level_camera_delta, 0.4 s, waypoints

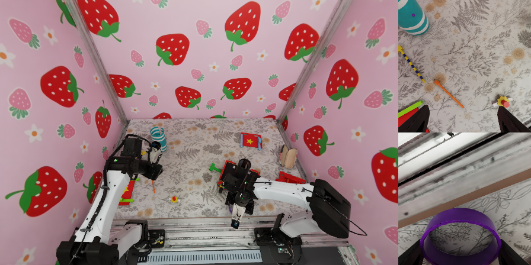R 202 840 262, 0 100 1, -92 0 39, 81. L -199 673 381, 24 86 45, 88 0 -47, 76. Camera 863, 1 74 67, 100 -1 0

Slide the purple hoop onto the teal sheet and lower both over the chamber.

R499489500500499500492 L499499500501500499501
